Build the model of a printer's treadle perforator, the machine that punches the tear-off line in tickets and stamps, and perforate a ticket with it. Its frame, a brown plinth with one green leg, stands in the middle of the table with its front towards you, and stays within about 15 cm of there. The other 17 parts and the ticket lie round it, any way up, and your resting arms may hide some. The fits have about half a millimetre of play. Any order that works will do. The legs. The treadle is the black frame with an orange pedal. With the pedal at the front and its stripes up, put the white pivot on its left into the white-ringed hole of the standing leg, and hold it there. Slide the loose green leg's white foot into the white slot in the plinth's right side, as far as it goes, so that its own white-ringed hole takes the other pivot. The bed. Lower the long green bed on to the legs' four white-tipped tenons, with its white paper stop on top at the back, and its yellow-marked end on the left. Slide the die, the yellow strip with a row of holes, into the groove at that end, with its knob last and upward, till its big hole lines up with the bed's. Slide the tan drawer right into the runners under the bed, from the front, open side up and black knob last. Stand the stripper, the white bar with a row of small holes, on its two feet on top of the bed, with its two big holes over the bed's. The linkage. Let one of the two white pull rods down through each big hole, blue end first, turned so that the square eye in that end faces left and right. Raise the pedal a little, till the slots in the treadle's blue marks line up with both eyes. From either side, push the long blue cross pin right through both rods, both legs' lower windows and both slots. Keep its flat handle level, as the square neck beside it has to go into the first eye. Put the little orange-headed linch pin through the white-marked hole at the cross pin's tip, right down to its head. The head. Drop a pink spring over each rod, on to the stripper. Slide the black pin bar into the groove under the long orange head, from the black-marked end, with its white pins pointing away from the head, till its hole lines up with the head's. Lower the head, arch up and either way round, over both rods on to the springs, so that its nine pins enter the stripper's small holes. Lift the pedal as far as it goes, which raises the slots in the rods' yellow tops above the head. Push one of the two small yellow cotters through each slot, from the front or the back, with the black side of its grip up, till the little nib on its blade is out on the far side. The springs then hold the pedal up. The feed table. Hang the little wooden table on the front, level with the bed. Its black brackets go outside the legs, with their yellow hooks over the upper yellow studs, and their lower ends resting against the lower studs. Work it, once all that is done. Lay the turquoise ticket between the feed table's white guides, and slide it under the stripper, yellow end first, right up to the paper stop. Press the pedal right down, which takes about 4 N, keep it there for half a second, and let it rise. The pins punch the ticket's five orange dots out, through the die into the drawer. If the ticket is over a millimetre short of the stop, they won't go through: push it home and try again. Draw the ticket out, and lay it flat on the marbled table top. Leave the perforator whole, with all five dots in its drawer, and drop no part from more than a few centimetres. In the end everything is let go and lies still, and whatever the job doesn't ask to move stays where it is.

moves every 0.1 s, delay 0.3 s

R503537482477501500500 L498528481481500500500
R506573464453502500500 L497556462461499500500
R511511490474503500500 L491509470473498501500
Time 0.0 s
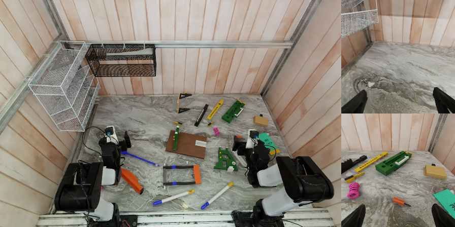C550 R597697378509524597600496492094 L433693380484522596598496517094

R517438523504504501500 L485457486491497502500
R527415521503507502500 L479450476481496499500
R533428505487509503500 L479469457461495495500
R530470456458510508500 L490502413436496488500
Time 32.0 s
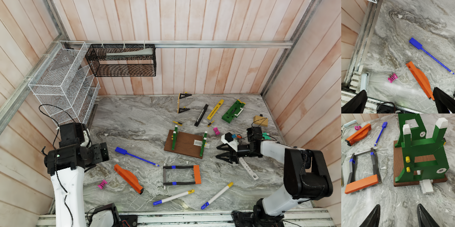C550 R557700355415551516526513596051 L426663334486589544595500531094

R446504463508493484492
R431500466514486494495
R441513470509487495494
R454524475503492493500
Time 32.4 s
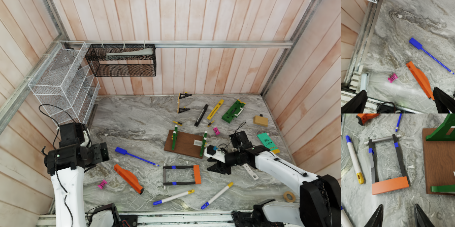C550 R542699337430571507516505599042 L426663334486589544595500531094

R471529489500499492500
R478525500500504493500
R485511507502505498500
R489500511504505501500
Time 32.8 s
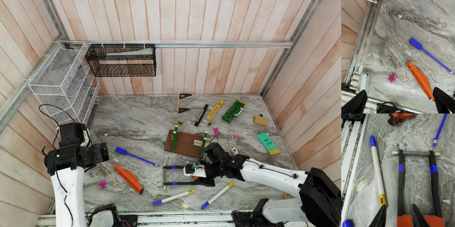C550 R524704323436576496494500600035 L426663334486589544595500531094

R492494512504505502500
R494494511504504502500
R495495509503503501500
R495495508503503501500
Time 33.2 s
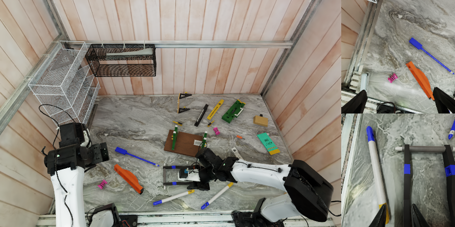C550 R521710321440580495495503600035 L426663334486589544595500531094

R496496507503502501500
R497498504
R499499502
hold
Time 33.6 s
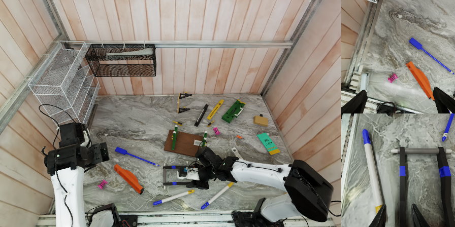C550 R520709323439579497497501600035 L426663334486589544595500531094

hold
hold
R494508500
R489517500499499501500
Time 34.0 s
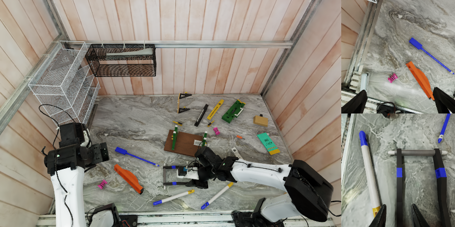C550 R520709324439579499498499600035 L426663334486589544595500531094

R486521501
R487520501
R488515501
R488512500
R493509500501501502477
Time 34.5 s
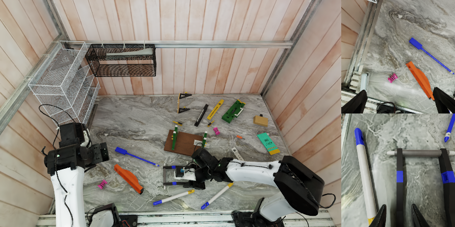C550 R517713324440580498497500600035 L426663334486589544595500531094

R497506500500501501477
R500503500500501501487
R503505499
R504506498
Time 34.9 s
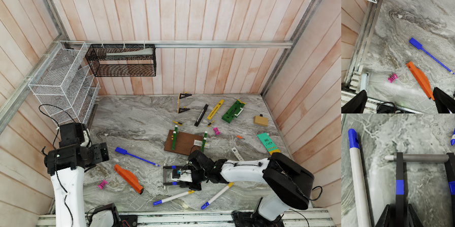C550 R513716324438578498497499600019 L426663334486589544595500531094

R504506498
R504506498499500499488
R504505498499500499488
R504505498499500499491
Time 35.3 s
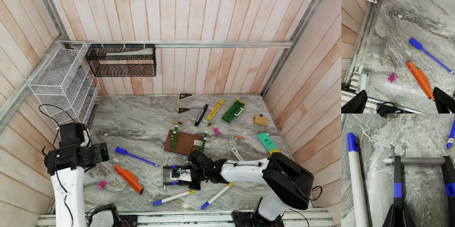C550 R512716324437578499497499600012 L426663334486589544595500531094

R504505498499500499491
R504505497499500498491
R504505497
R505505497
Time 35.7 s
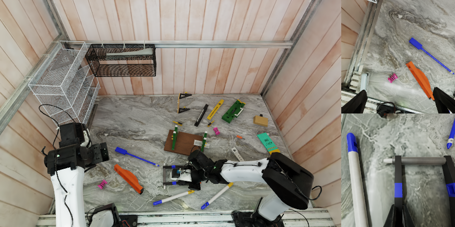C550 R512716324436577499497499600010 L426663334486589544595500531094

R505495498
R505486498
R505478497
R503470498
R499472501
R495475504502500503491
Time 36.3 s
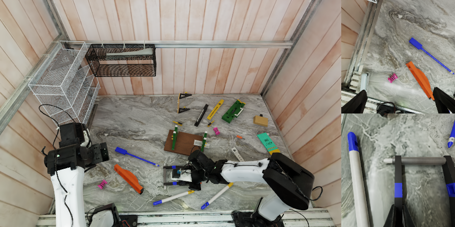C550 R513716324437578499497500600010 L426663334486589544595500531094

R491477506503500505491
R490477507503500505491
R490477507503499505491
R490477507503500506491
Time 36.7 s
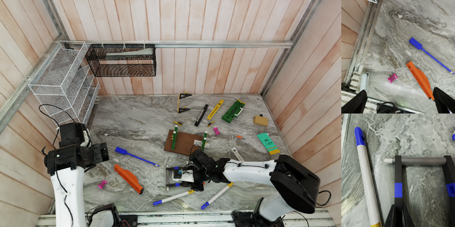C550 R516714322442581496497503600010 L426663334486589544595500531094

R490479506504499506491
R491484505503499505491
R493491503502499503491
R496497501
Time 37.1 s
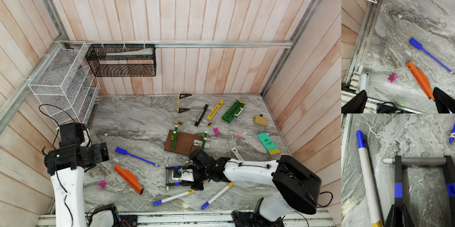C550 R515712323441581497497502600010 L426663334486589544595500531094

hold
hold
hold
R503496502496506502491 L500501488496481499500
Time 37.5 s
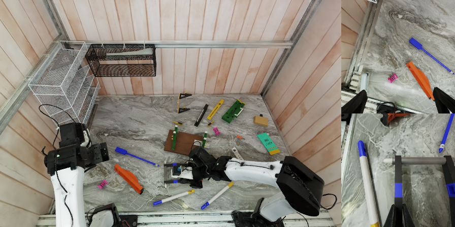C550 R513709324438579499497500600010 L426663334486589544595500531094

R506492504491513502491 L499501476492461498500
R509485506484523504491 L524488498504466497487
R513482507477532505491 L544473523519476499487
R517479510473537508491 L573468538533489493483
R520479511471539511491 L587467540542494485490
R518477516470539515491 L590469530543494473488
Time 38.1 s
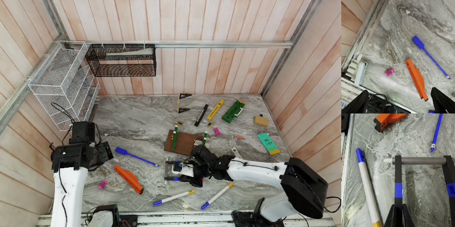C550 R514705326436576502510506599010 L432662333480590540588499547085

R512473521471539519491 L588474521539493464493
R506468527473537524491 L580472511534492456491
R502464530475536528491 L575469505530492451494
R501459532476533532491 L569466499525492446491
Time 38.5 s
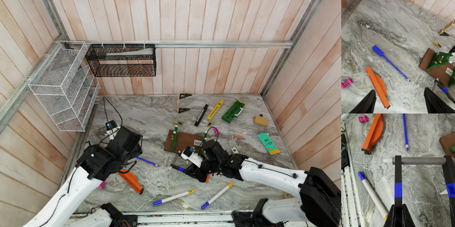C550 R519696331429570510544533584010 L464657341497574567590473534067

R500455533476531535491 L565464494520493443494
R500451533476528537491 L558463490515493440492
R500448532475525539491 L554461487512494437494
R500445529474522540491 L547465486509496440490
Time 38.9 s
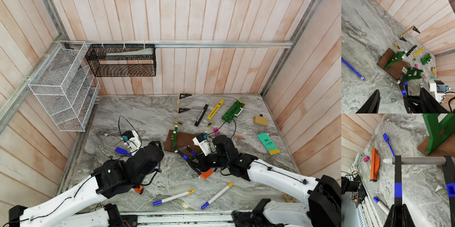C550 R522687340420555523558563551010 L489654340524552582570432523056

R501443527474519542491 L542467486508497443493
R500447523474515539491 L534491493504495457489
R499453520474511535491 L528513500502493470493
R494460516478506529491 L516534512499491487492
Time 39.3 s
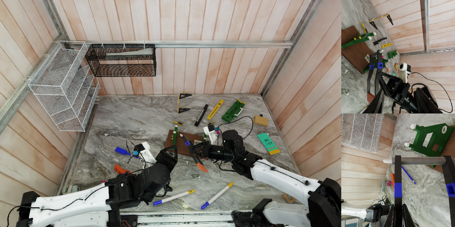C550 R523674350413535535542589516010 L507649334544526586527405515044

R490465515482503524491 L509546520497490499495
R487461514492500519491 L503533521498492500495
R487455513502500516491 L501522521499493499500
R488456510505500514491 L500508512501496497500
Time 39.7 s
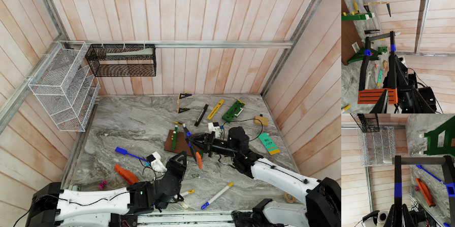C550 R522664355410519539514598486010 L516660334543518588509402515032

R490461508505500513491 L501499505501498496500
R492472505504500510491 L501496501501500496500
R494481504504500507491 L501497501501500497500
R496485504504501505491 L500498501
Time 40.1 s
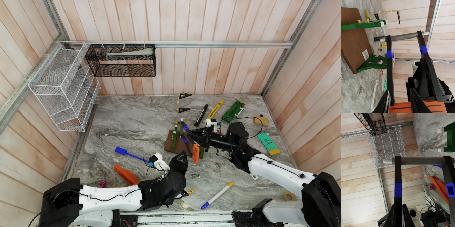C550 R519656358408509538501598479010 L516669340536521591511402518029

R497486504505501504491
R497486504505501504491
R497486504506501504491
R498487504505501504491
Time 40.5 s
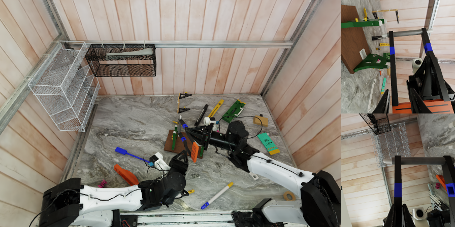C550 R518653358407506537498597478010 L516668340537519591508402517029

R499490503504502503491
R500493503503501502491
R500497502
R501500502
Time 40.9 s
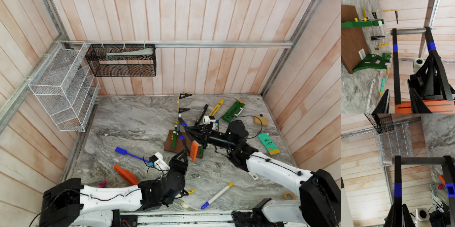C550 R517651359407503537495598481010 L516667340537518591507402517029

R501502501
R501502501
R501502501
R501502501
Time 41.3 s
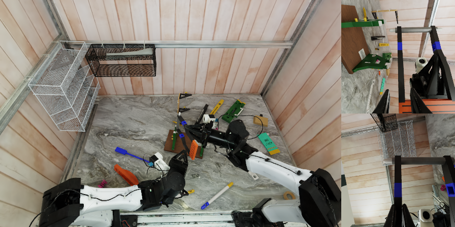C550 R517649359407500537494598483010 L516667340537518591507402517029

R501502501
R501502501
R501502500
R501502500
R500502500
R500502500 L502501507
R500502500 L503501513500499500500
R500502500 L505501516
R500502500 L507496513
R500502500 L508491509501500497500
R500502500 L508487508501500496500
